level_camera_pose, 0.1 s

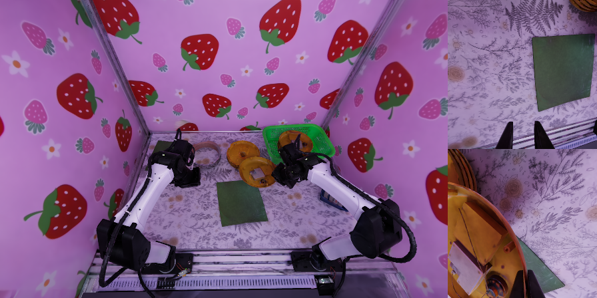R 247 733 430, -16 94 31, 74 32 -59, 4. L -119 687 384, 28 94 19, 96 -29 1, 20. Camera 874, 0 77 64, 100 0 0
R562683357484594531574532441004 L470672346528594519596471501020

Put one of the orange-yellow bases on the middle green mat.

R558685354486592536573535441000
